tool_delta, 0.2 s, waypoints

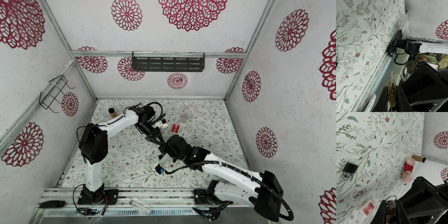R -28 694 329, -62 64 45, -58 -76 28, 13. L -27 695 364, 71 49 -50, 41 -87 -26, 11. Camera 878, 1 76 65, 100 -1 0

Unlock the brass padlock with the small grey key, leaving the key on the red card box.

R496501503490496501487 L501498498489500501489
